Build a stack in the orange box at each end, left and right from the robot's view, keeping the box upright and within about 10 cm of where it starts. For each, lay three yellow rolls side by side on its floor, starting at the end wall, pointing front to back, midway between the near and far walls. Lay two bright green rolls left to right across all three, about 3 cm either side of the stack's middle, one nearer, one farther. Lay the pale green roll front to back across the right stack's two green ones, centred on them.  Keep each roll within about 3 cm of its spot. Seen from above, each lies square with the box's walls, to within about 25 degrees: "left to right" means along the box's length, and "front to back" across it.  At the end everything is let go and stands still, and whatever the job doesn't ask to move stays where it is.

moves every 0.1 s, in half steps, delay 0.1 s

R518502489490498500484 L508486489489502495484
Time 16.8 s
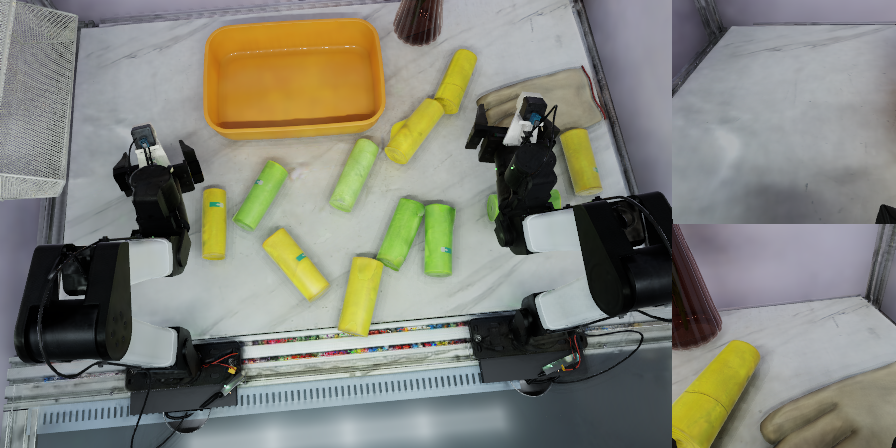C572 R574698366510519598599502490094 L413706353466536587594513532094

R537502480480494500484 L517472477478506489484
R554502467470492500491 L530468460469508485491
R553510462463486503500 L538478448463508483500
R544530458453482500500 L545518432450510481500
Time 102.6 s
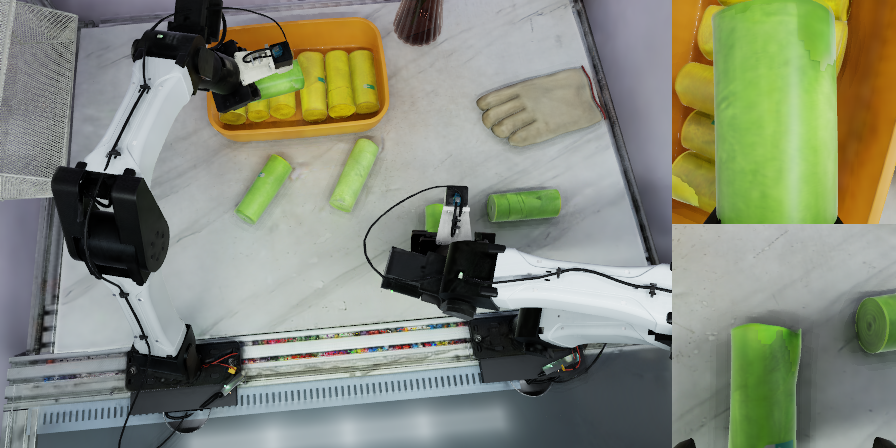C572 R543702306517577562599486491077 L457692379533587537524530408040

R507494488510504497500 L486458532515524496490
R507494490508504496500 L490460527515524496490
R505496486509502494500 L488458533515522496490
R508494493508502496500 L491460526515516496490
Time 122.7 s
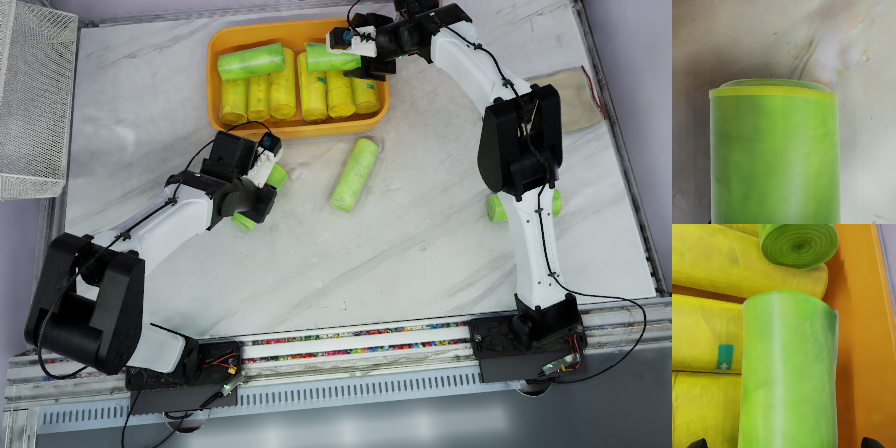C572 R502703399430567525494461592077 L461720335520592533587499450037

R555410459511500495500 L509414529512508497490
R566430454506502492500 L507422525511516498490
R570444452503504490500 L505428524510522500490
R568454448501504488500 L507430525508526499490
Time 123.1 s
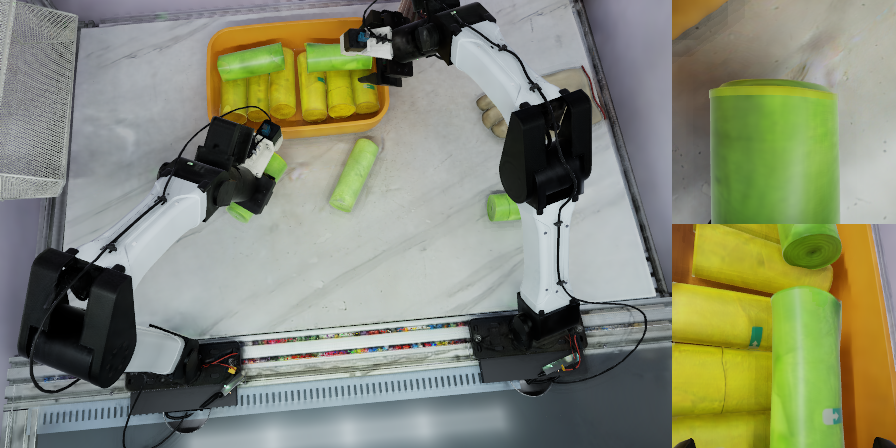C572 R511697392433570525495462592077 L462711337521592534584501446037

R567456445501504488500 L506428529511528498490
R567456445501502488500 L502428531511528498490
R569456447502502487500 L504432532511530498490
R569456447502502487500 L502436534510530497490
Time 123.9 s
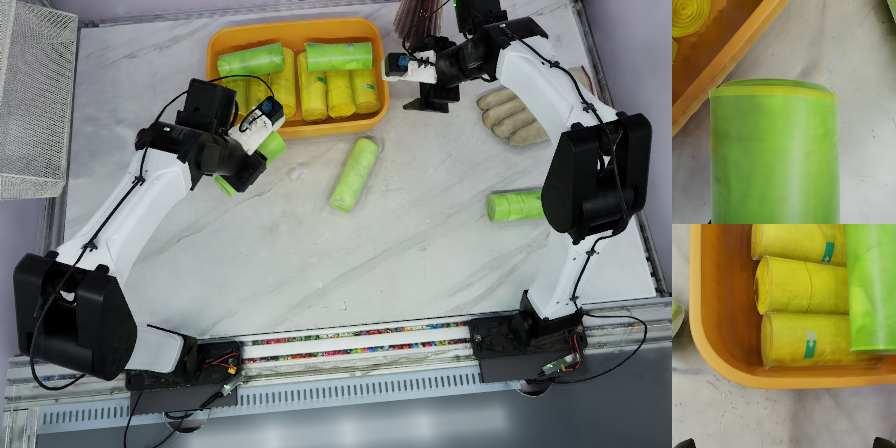C572 R531696376444580522496471596077 L460698343527591532569505428037

R568468438498500486500 L502462541507528498490
R567470435498500486500 L501464546508528496490
R567470435496500485500 L500466547508530496490
R570470435496498485500 L500470547508530496490
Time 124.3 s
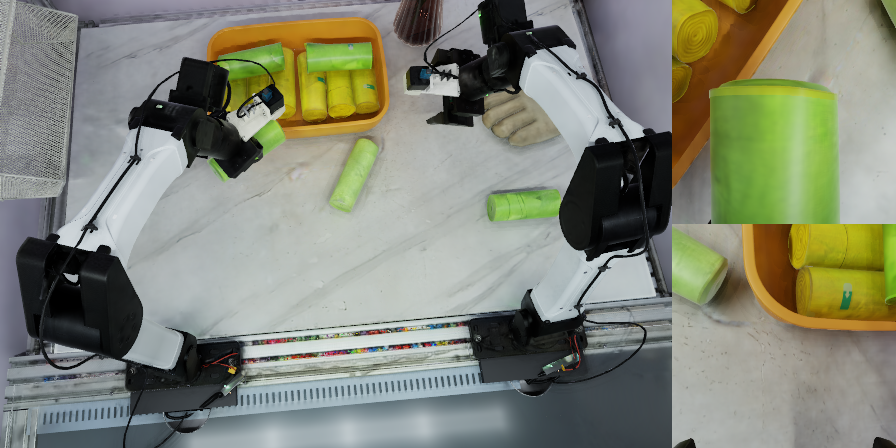C572 R541696369450584520496475597077 L459695348529591529561506421037

R570472435496498485500 L501470546508530496490
R570474432495498484500 L501472546508530496490
R569476429495498484500 L501474546508530496490
R568478428495498484500 L500476547508528496490
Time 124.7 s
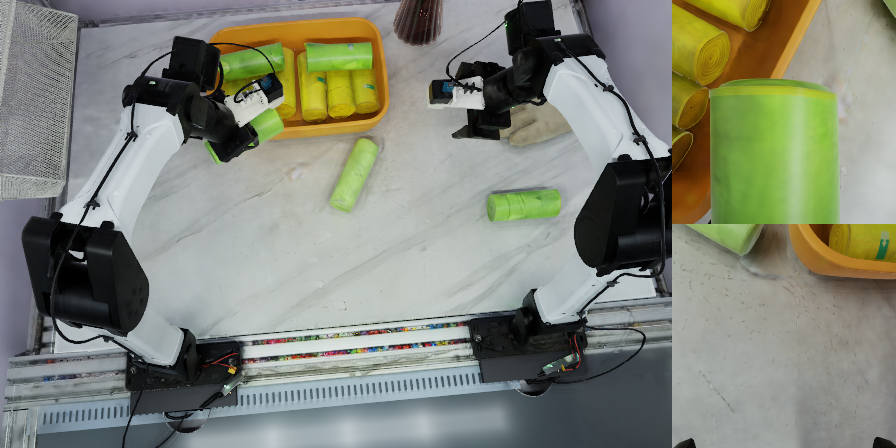C572 R552695361457588517496479598077 L458694354531591527551507414037

R568478428493496482500 L500478547508528496490
R568480428492496484500 L500480547508528496490
R568480428492496484500 L498480546509528494490
R568484424492496484500 L498482546508530493490
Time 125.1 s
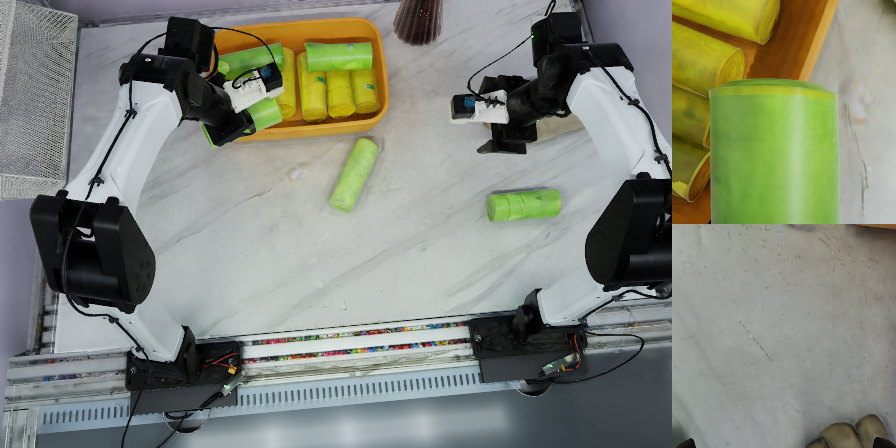C572 R562695353463592514496483599077 L457693360533591524541509409037

R567484423492496484500 L497482545508530493490
R564488423490494483500 L498482546508530493490
R563492425489494485500 L499482542506528495490
R563502425489494485500 L500482540506528495490
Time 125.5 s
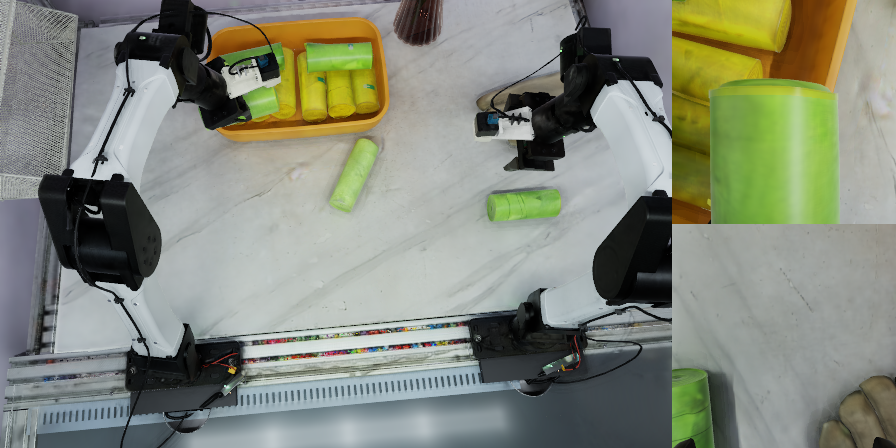C572 R573695345470595510496488599077 L456693367536591522530511405037

R560508425489494485500 L500482540506528492490
R554510430491492486500 L498486536506528492490
R545508439492492487500 L498488530503524492490
R538506448494492488500 L499488524503522492490
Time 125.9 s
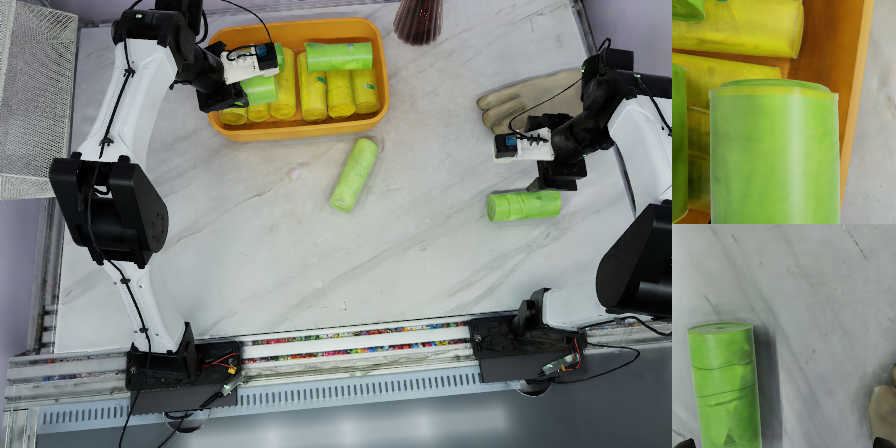C572 R582700336477597505496494600077 L455692373538591520519513403037

R524498461496492492500 L503488517503516492490
R518496469498494493500 L503488512503514492490
R516496472499494494500 L501488513502512491490
R516498472499496494500 L501488518504512491490
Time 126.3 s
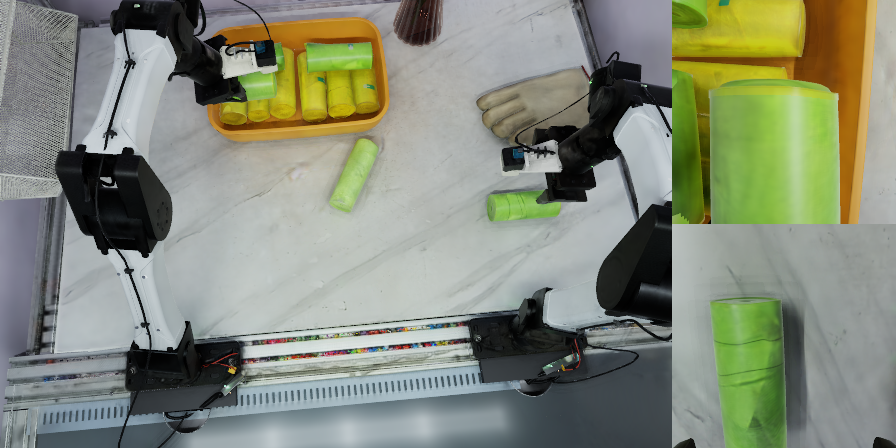C572 R585703333479598501495498600077 L455691374538591517513513402037

R516496475499496494500 L500490517503510492490
R514494478502494494500 L501490516502508491490
R513494479502494494500 L503488517503508490490
R513494479501496496500 L501490516503508490490
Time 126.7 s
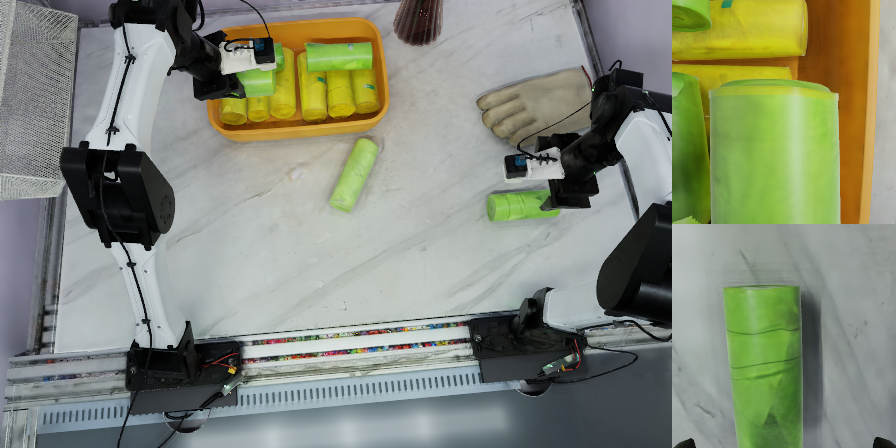C572 R587705330481598499495500600077 L454691376539591517509515402037

R511492481501496496500 L501492513502508491490
R509488484 L502492511502506491490
R503486485 L504492508502506491490
R502484487 L504492505502504491490
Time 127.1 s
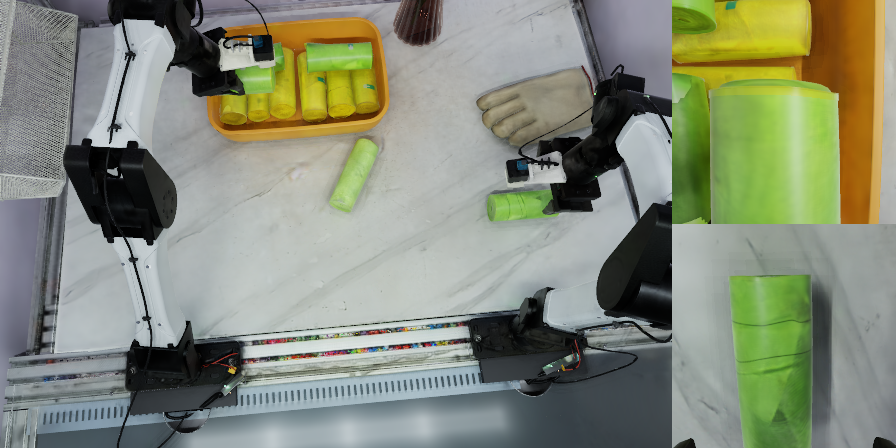C572 R588706330482598499494500600077 L454691377539591516508514401037

R502484487 L504490508502504491490
R502484487 L504490508504502491490
R499486487 L504492508503502492490
R499492487 L502496504502502494490
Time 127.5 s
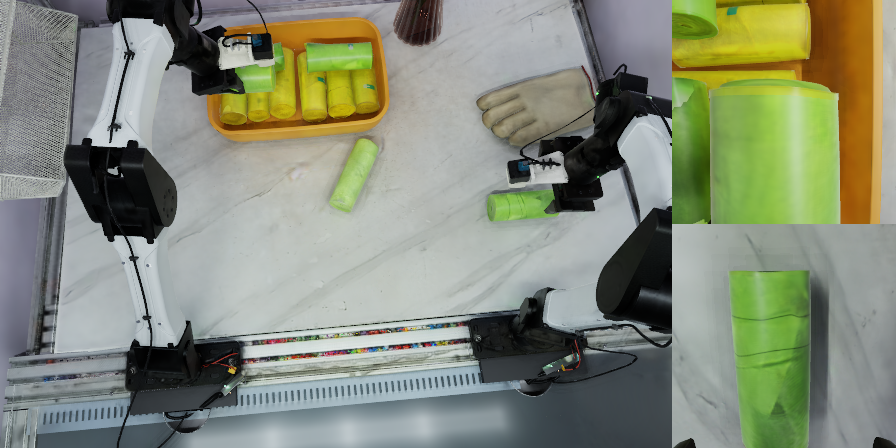C572 R589704330483599501493498600077 L454690377542590516507514401037

R498498489
R499500492
R498500496
hold
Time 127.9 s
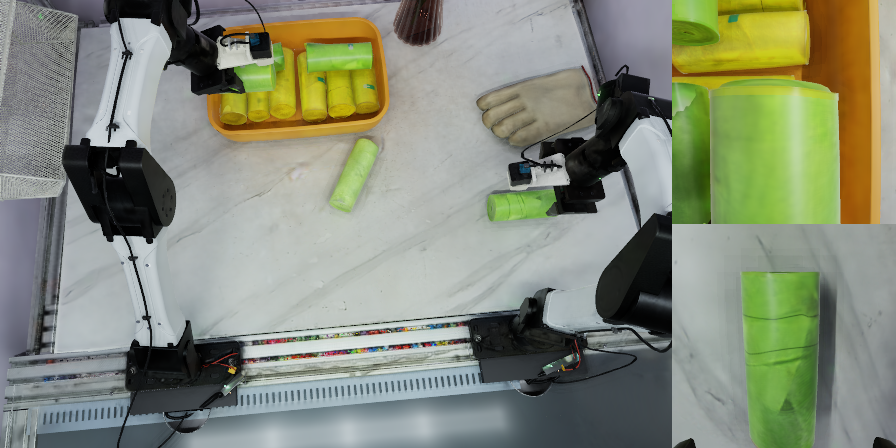C572 R589704328483599500493499600077 L455690377543589516506515401037

hold
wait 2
R491520498 L507520515
R482540497 L514538528
R480558500 L518558533499498502490
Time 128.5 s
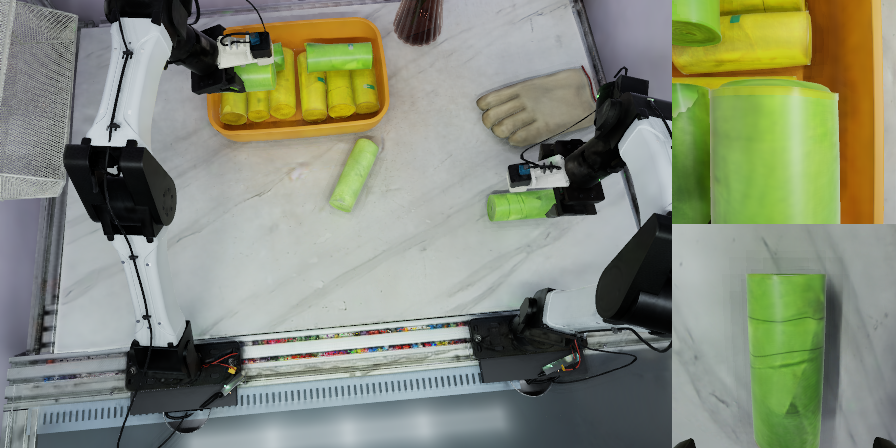C572 R588706326482598497493502600077 L455692379543589516506515401037

R482562511506500499500 L521568533
R489562522510500497500 L517566525
R495562524510502497500 L515562516
R498548526508502499500 L511548508
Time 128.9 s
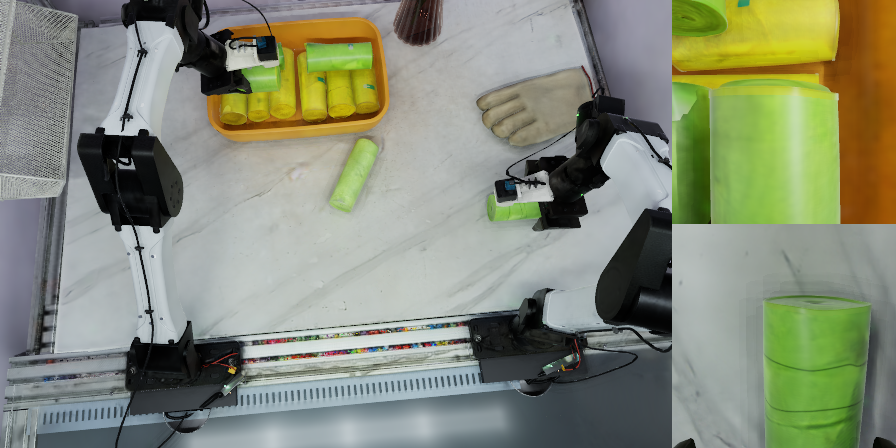C572 R585715324483598496492502600077 L456702383544589516507514401037

R501542526508502499500 L507542508
R499540524508502499500 L507538508
R499534519 L505534504
R498532516 L506532499
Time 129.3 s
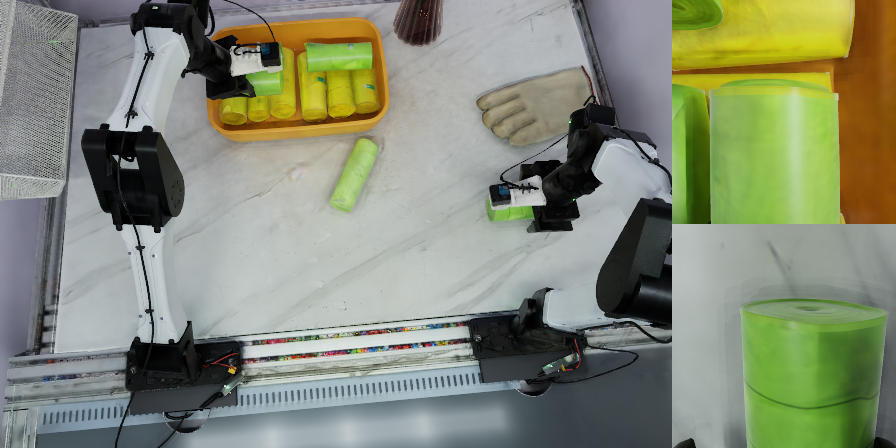C572 R585721325483599498492500600077 L456706385544588517507516401037

R500528517 L506528499
R499530514 L505526496
R497526510 L505524496
R497518510 L505522494
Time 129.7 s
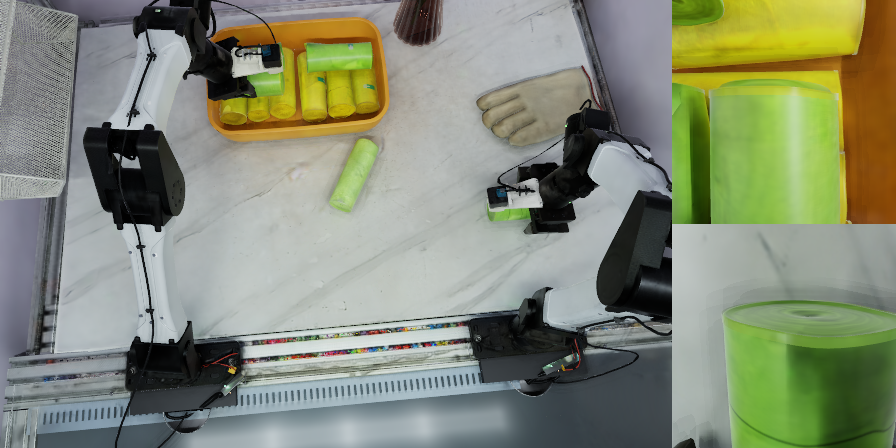C572 R586724326483599499492500600077 L456707386544588518507517402037

R499510512 L505520494496496502490
R497502510 L504518491496496502490
R497496510 L504514491496496502490
R497490510 L506506492
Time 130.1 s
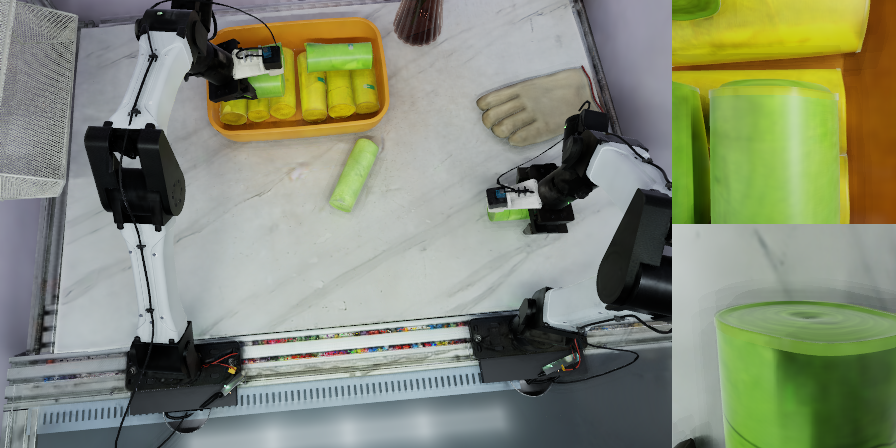C572 R586724326483599500492499600077 L456709386544588518508516402037

R497490510500500500460 L505500494496498502518
R497492510500500500460 L503500492498500503518
R497492510502500501460 L502498494498500503516
R497494510502500501460 L501498496
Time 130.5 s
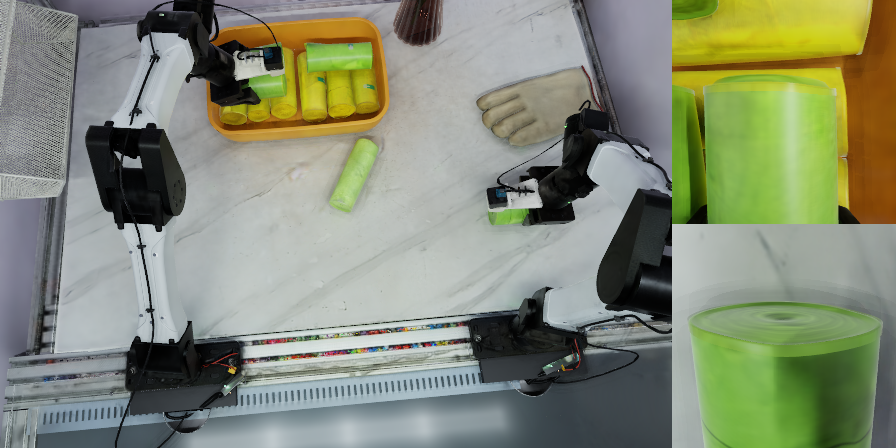C572 R586724326483599499492500600042 L457710386544588518508516402053

R499494512502500501460 L500498497
R498494513503500500460 L498498496
R499496512503500500460 L497498498
R497498508
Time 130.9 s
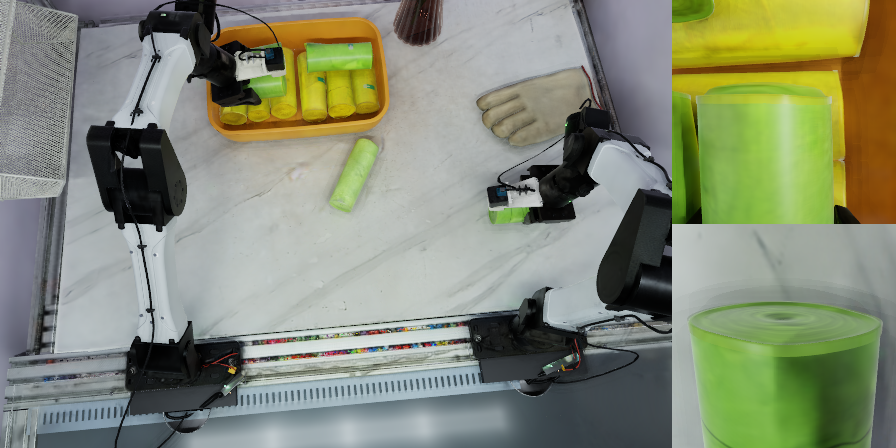C572 R586723327483599500492499600041 L457710385543589517508515401053

R498500503
hold
L500496500
L502496501
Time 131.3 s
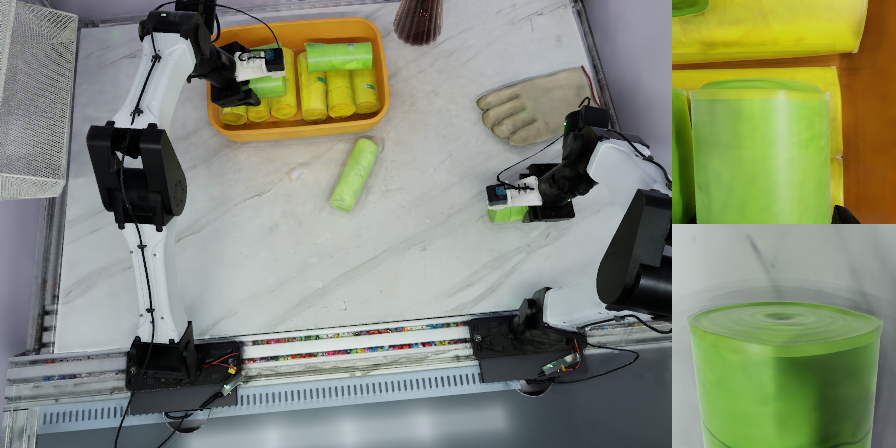C572 R585723327484599500492499600041 L457710385542589517508515401053

L502496501
L502496501
L502496501
L502496501
L502496501
L502496501
L499496502
L499496502
R500476503 L500480500504500498500
R500450503 L501466498508500499500
R498414503 L500432497515500496500
R493390500502500501490 L501402496521502495500
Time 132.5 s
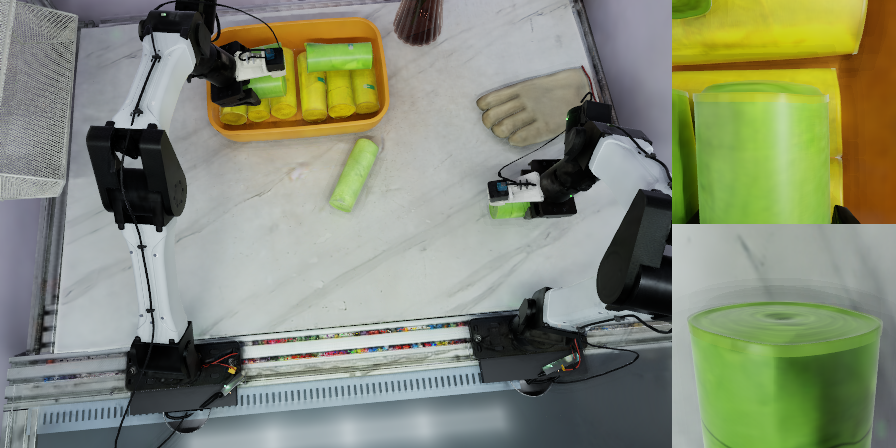C572 R586716330484599502492497600041 L457705385543588519508518402053

R482390501503500502490 L513402482519496491525
R472402501503502502490 L525418469515490489525
R462426507502502504490 L541454451503480485513
R458440516501502506490 L553478447497474480500
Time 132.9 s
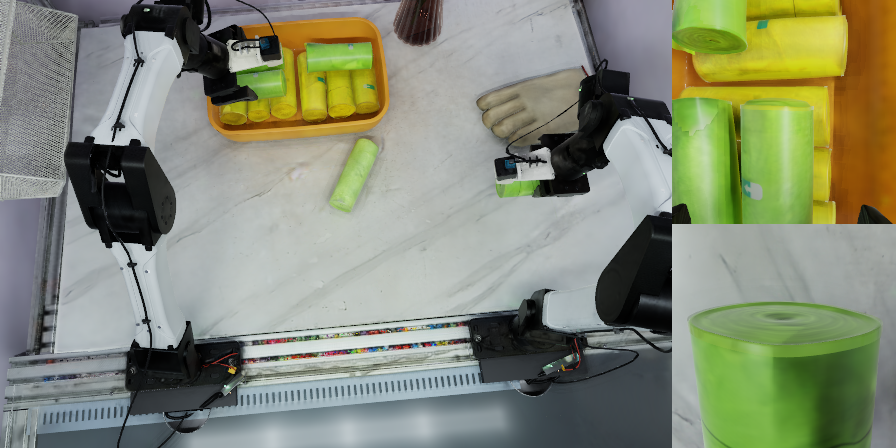C572 R583703334485599506491493599041 L459693380544586527512524404078

R456452530505504506490 L557492453495466479500
R453462540506504505490 L555496456495462479500
R450476545505504506490 L551492461498460479500
R449482549504506505490 L548490466500458480500
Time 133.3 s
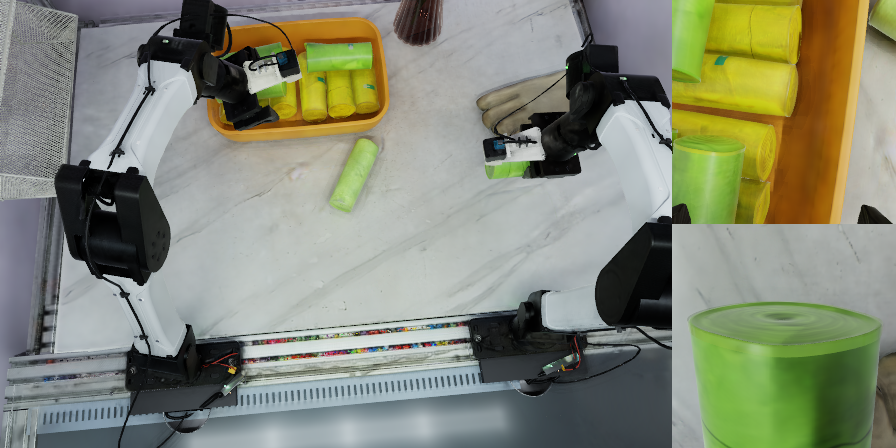C572 R576696341484598510490488599041 L469694368547584528528516405078

R448486554506506505490 L546488467501456481500
R446486557509506504490 L546490467500454483500
R445488559512506504490 L545492466500454483500
R445488561512506504490 L545492466502452484500
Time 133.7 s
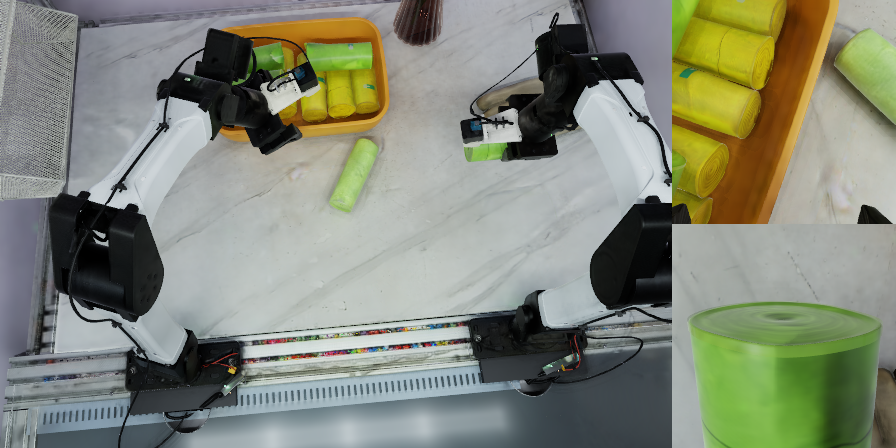C572 R565694349482598512490486598041 L479693357547581535548510413078

R447488563515506503490 L542494466502452484500
R445488564515506503490 L541496468502452484500
R445488561514506501490 L540500470503450485500
R442488562514506501490 L538504468503450485500
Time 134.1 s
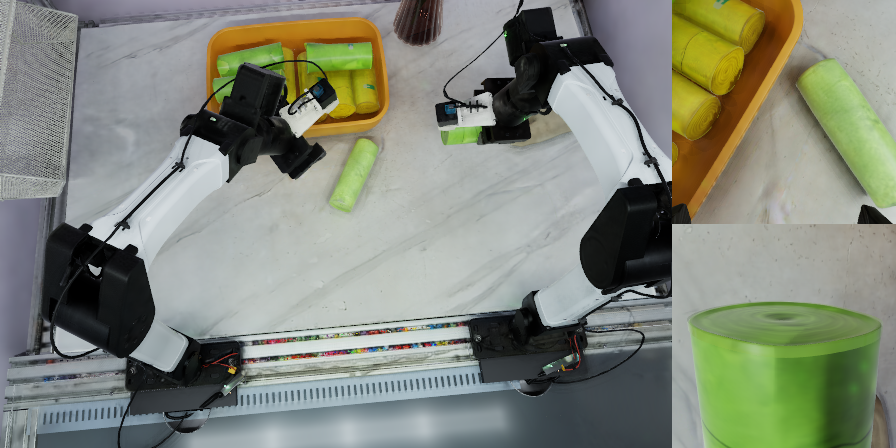C572 R557694356480597516490482598041 L487693348544580541562506421078

R442490559514508501490 L537512470505448486500
R440490558514508501490 L536516472507448488500
R441488556514508501490 L532522476508448486500
R439488557516506502490 L529526477509446487500
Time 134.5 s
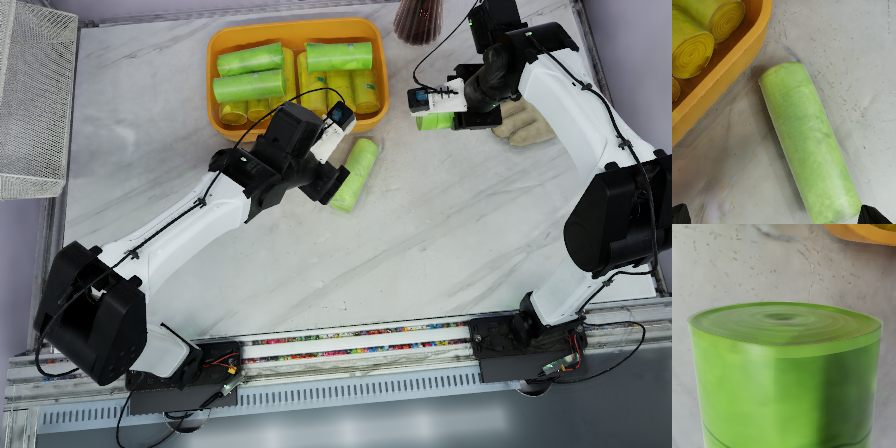C572 R546693363480596519490479597041 L495697338539579547575502434078

R438488554517506500490 L526530482509446487500
R437488553517506500490 L525534483512446487500
R435488551516506502490 L512522501513456489500
R435486551516508502490 L497518515510468493500
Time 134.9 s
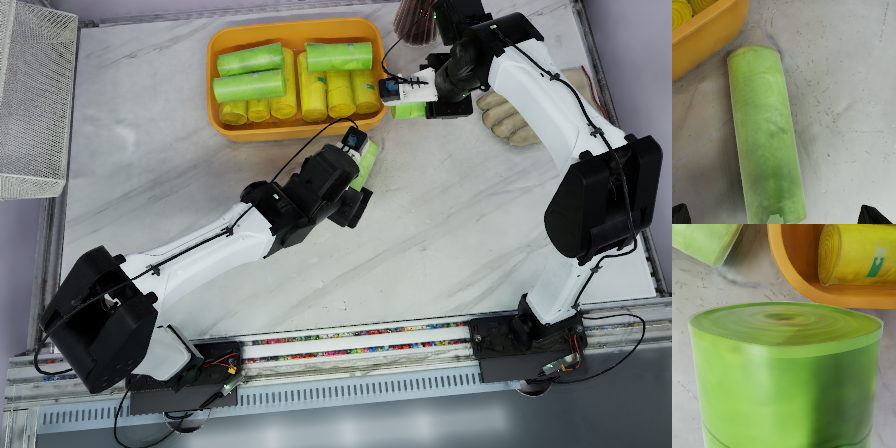C572 R535693368480595523490475596041 L502702331533577555586499449078

R433486550516508502490 L488512523508478496500
R432486549516508502490 L486514522506484499500
R431488546516506502490 L485516517503488502500
R432488545516506502490 L487518515505490504500
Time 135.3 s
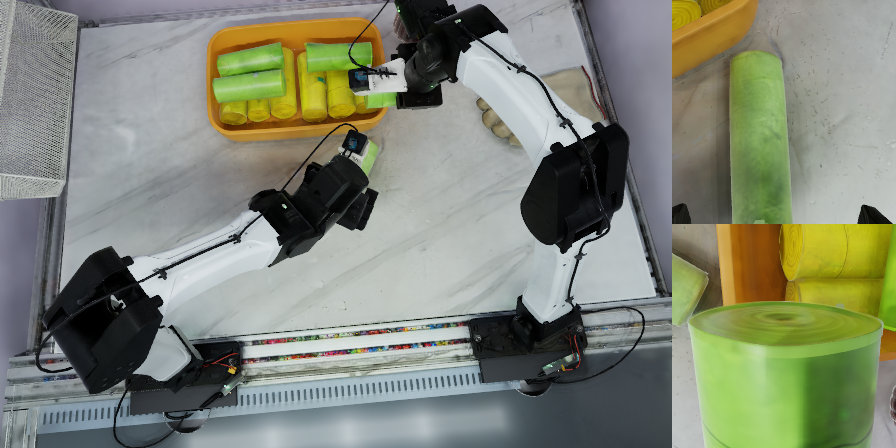C572 R523692373480594527491470595041 L502701332531575559589498455078

R457490535512506501490 L488516513502494504500
R461488533512508501490 L491512508
R465488531512508501490 L495502506
R463488530512506501490
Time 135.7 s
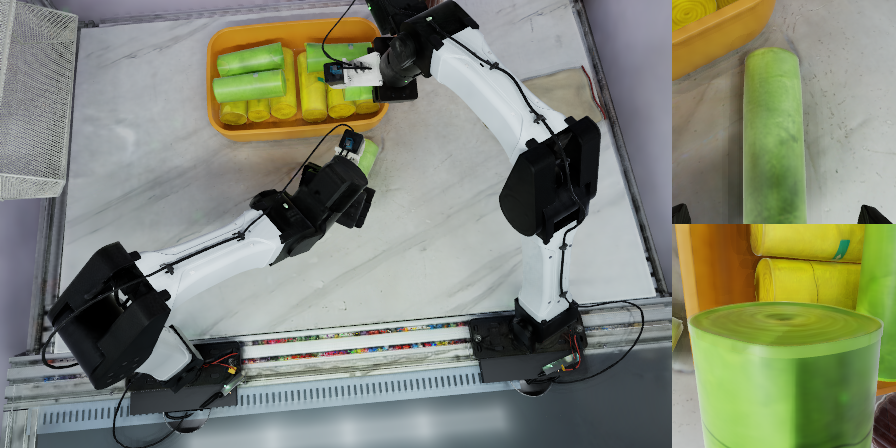C572 R514691377479593531492466594041 L501703334528574560591500458078

R472494521509504502490
R479496519507504500490
R482494521507506500490
R479492525507504500490
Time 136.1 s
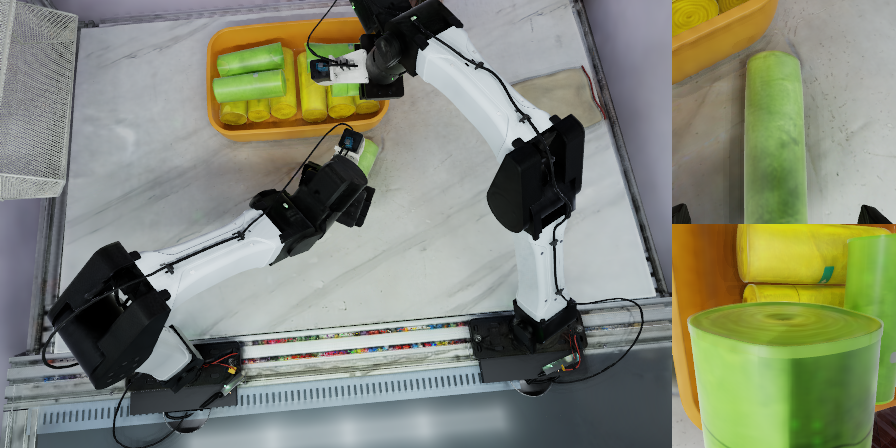C572 R510691378479592532492466594041 L501703334528574561591500458078

R479492522507504500490
R483494517507504500490
R485494517507504500490
R484494518507504500490
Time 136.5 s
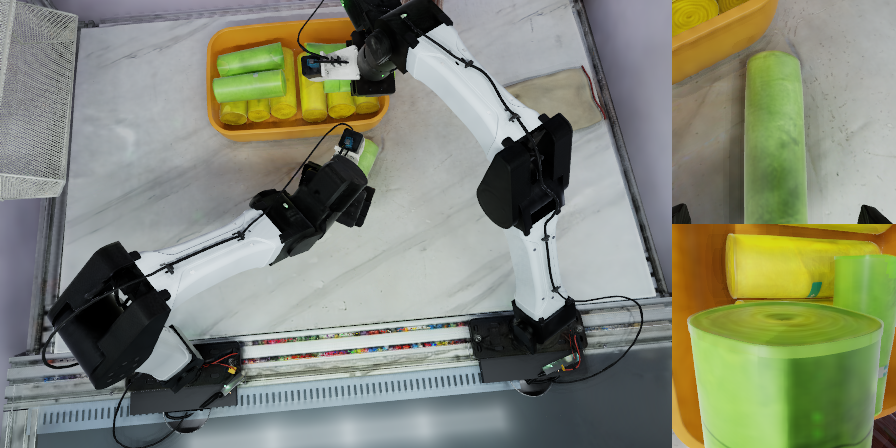C572 R507691379479592533493465593041 L501703334528574561591500458078

R486492519507504500490
R491494516507504500490
R498496513507502500490
R501496513507502500490
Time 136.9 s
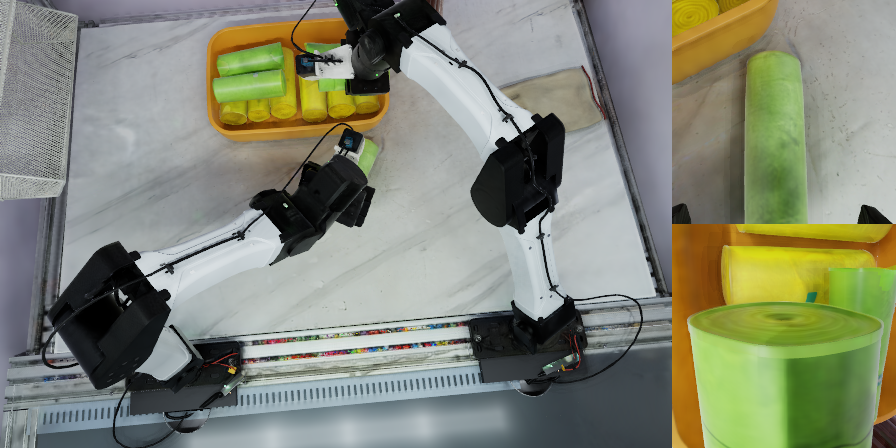C572 R505691380479592534493464593041 L501703334528574561591500458078

R499496514507502500490
R499496514507502500490
R501496513507502500490
R499496512
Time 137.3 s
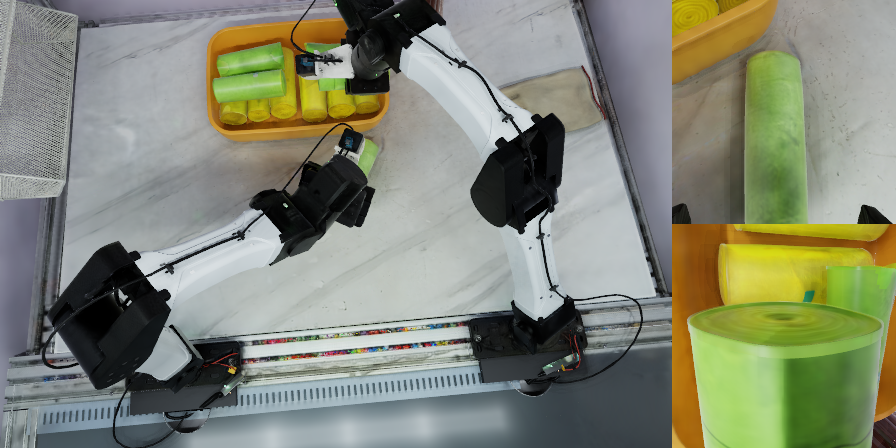C572 R505691381480591535493463593041 L501703334528574560591500458078

R500498507
R500496503
hold
hold
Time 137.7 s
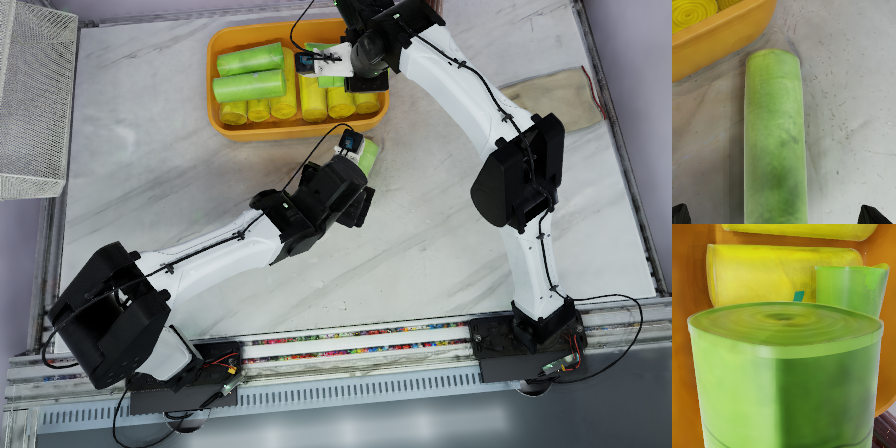C572 R505691382480591537494461592041 L501703334528575560590500457078

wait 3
R486514509
R473532520
R464552526
R459570529
R466572522
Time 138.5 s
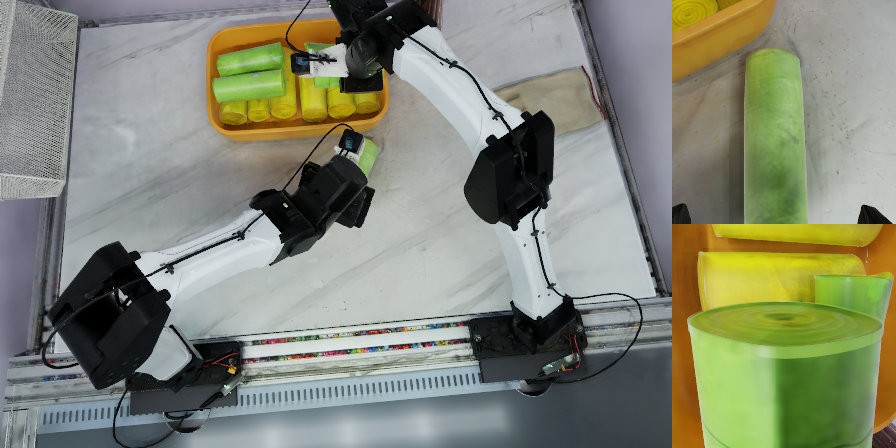C572 R502697384480591536493462592041 L501703334528575560590500457078

R473564520
R481552519
R488550516
R491546513
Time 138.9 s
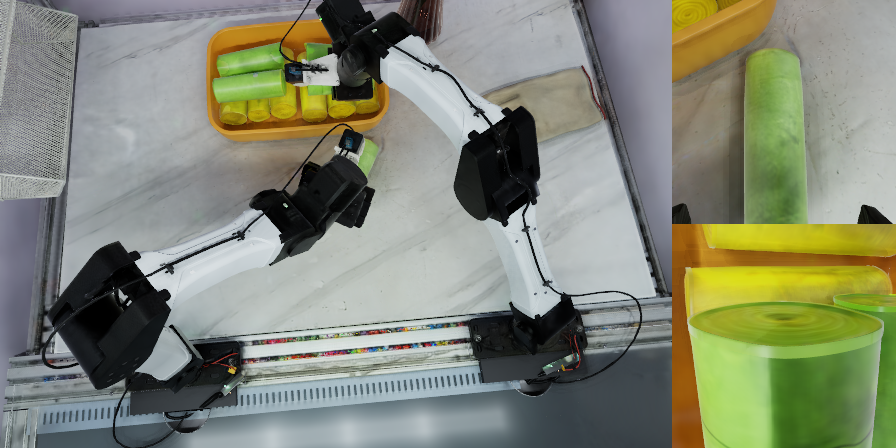C572 R499704386480591537494461592041 L501703334528575560590500457078

R493544510
R495534506
R496526505
R496520505
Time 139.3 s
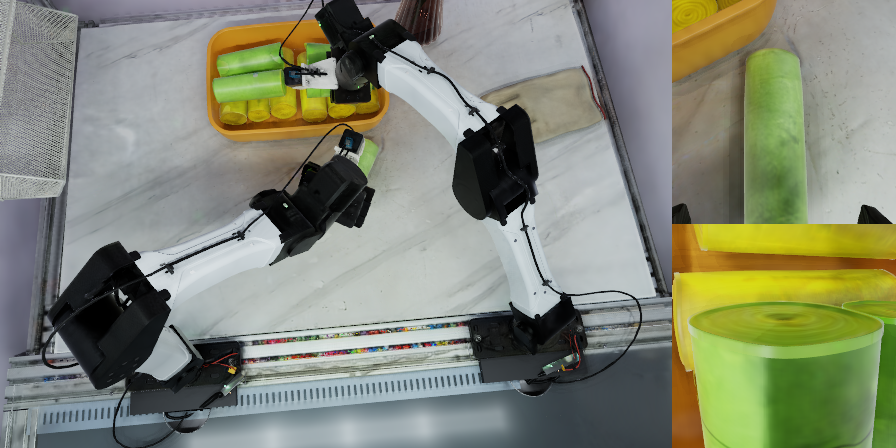C572 R499707387479590538494460591041 L501703334528575560590500457078

R498518503
R499518502496502499518
R499518502496502499518
R499516502496500499516
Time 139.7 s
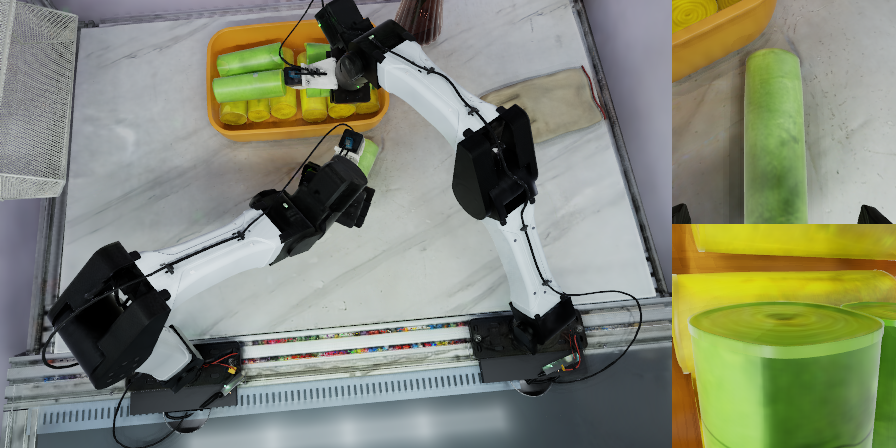C572 R498707387479590538494460592058 L501703334528575560590500457078

R499516502
R499516502
R500516500
R502498494500500500500
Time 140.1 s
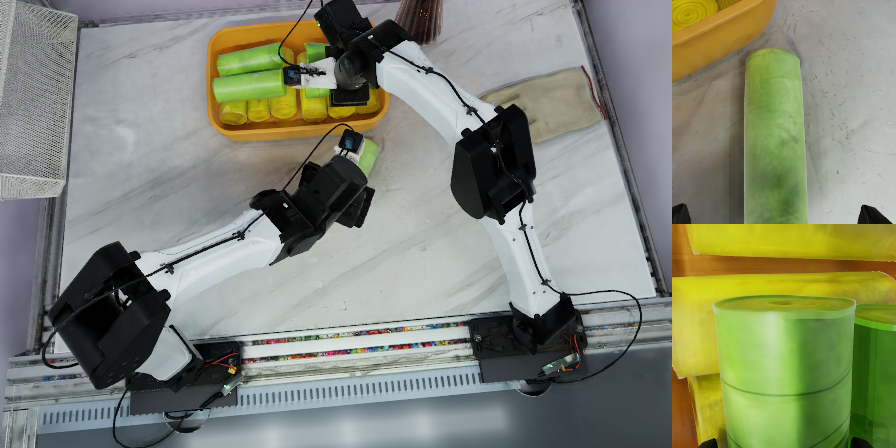C572 R498708388479590538494460592058 L501703334528575560590500457078

R502478487503500502500
R502446484508498506500
R503414480511496508500 L502500501
R500400483515496511500
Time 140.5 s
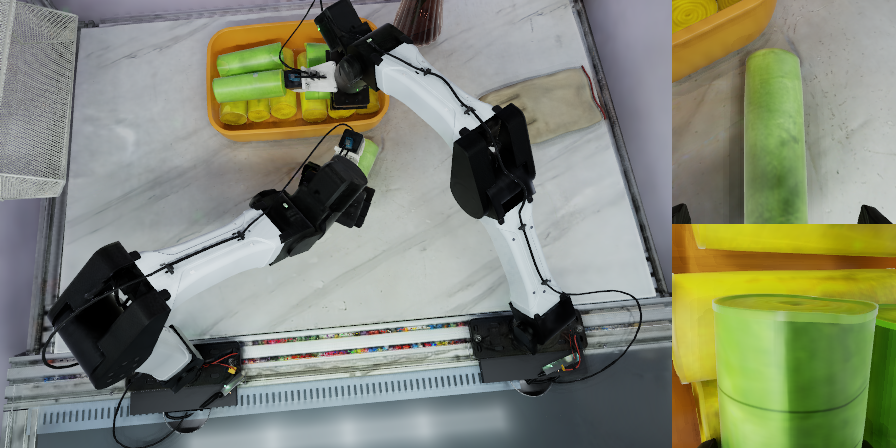C572 R499709386480590537494461592058 L501703334528575560590500457078

R514390478515498511520 L500500503501498498500
R528398469510498510520
R547422460501502506510
R561440458494506505500
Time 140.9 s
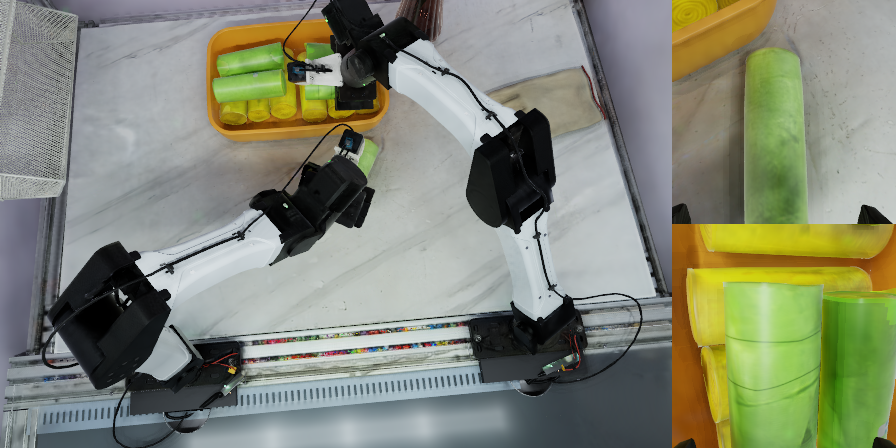C572 R501697383476588541495457590077 L501704334528575560590500457078

R570460452488508503500 L502498504
R579472449484510501500 L502498504
R577476445482510501500 L502498504
R573474444482510501500 L500498503502498501500
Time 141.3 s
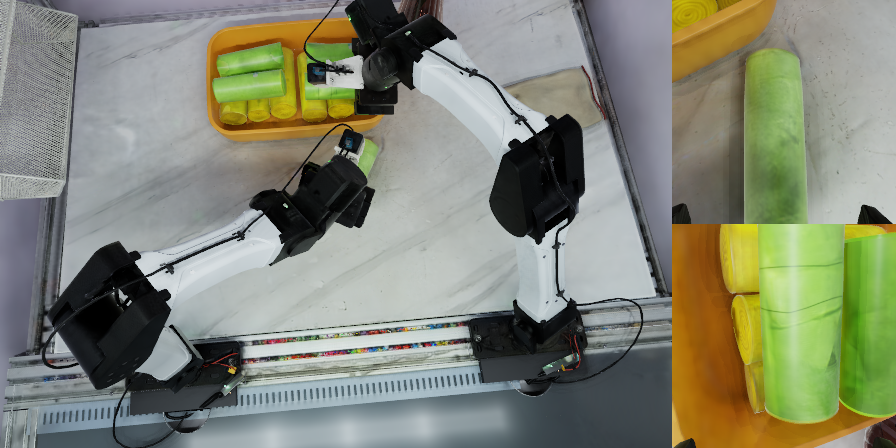C572 R512696377480592535499464593077 L501703334529575560590500457078

R571472443483510503500 L499500504
R573474442483510503500 L499500504
R575476438480510503500 L500500503500496500500
R572476439480510503500
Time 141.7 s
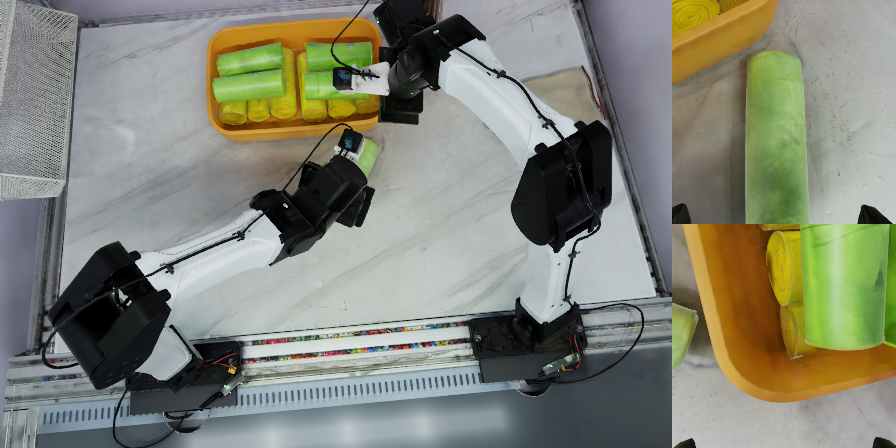C572 R523695371482595527505473596077 L500703334528574561591500458078

R572480439480510503500 L502500504
R572482436480510503500
R571486433480510503500 L503500502
R571488433480510503500 L503498502
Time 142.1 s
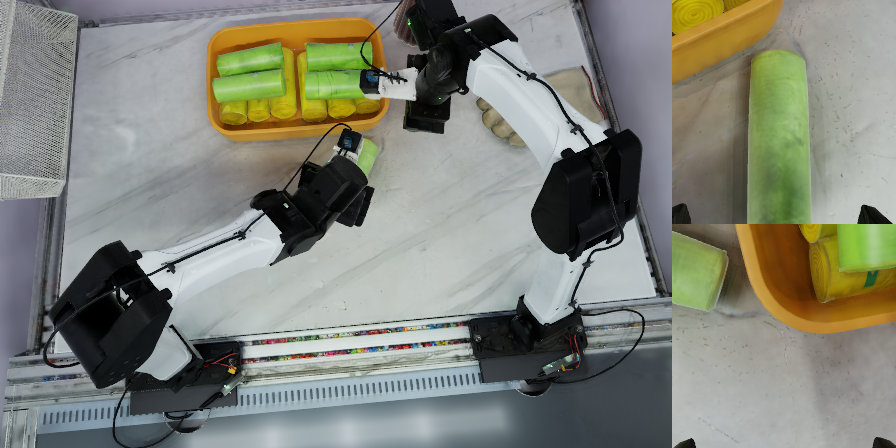C572 R534695364484597519511483598077 L500704334527575561591500459078

R548486448485506504500 L503496502
R543490452488504503500 L502496501
R539494454489502505500 L502500501
R539496450488502503500 L500502500
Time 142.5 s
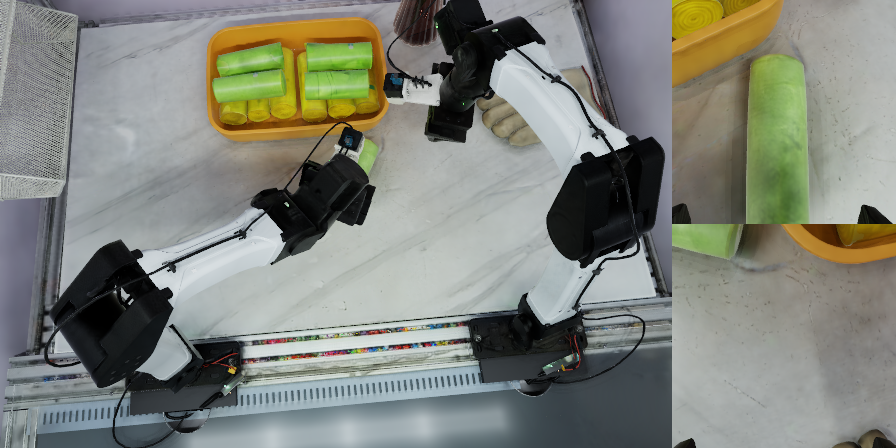C572 R542696360485598513517490598077 L501703335528574561591500459078

R527488460492500504500
R522490467495498504500
R519494467495498504500
R520496465494498505500 L497500500
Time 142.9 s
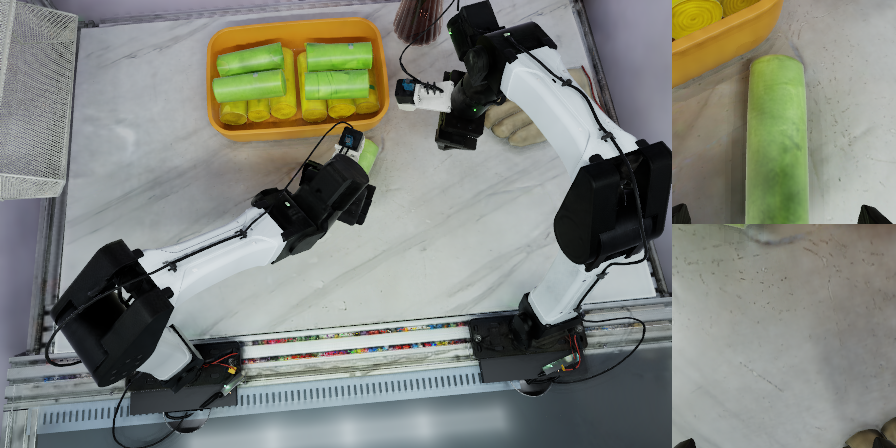C572 R546698357485598509519494598077 L501703335527574561591500459078

R520494470495498504500
R519492471495500504500
R517492470
R516492467496498505500
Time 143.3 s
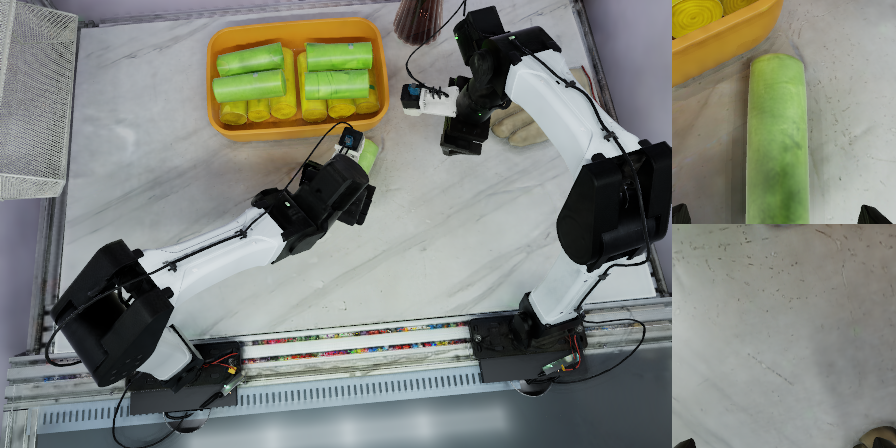C572 R548700355485599506521498598077 L501703335527574561591500459078

R514490471 L499500502500498500500
R509486477
R504484481
R501484481
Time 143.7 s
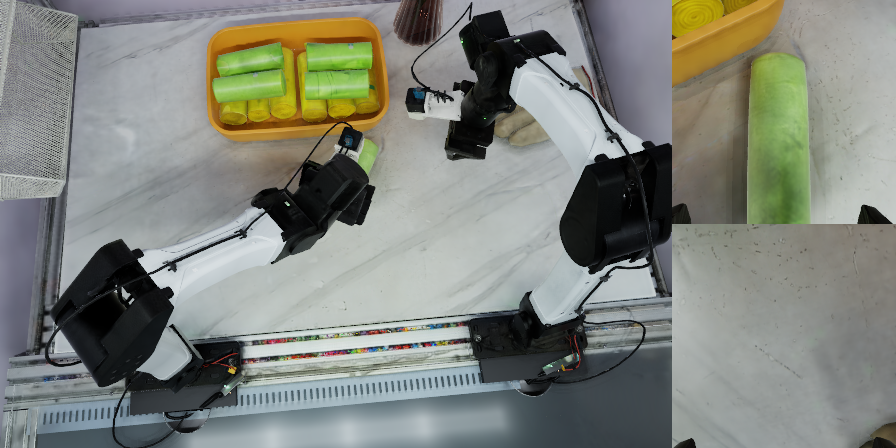C572 R550700354484599505521499598077 L501703335527574561591500459078

R503484482
R503482482
R502484487
R501490488
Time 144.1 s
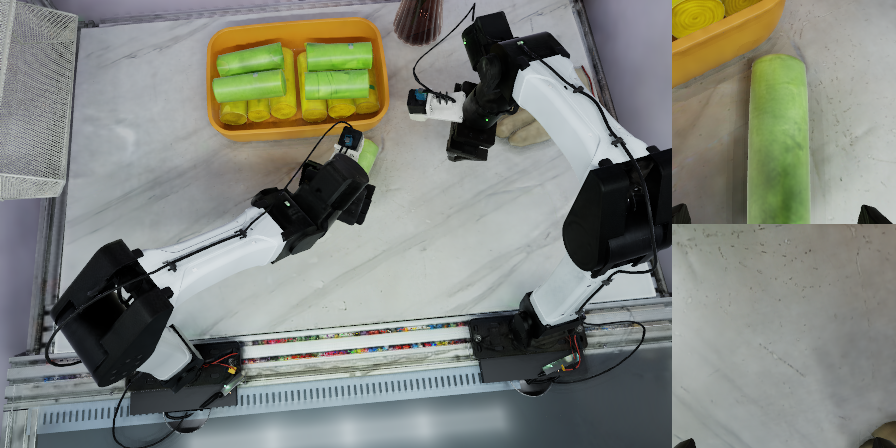C572 R550698353483598506520497598077 L501703335527574561592500460078

R500500490
R500506493
R501504496
hold
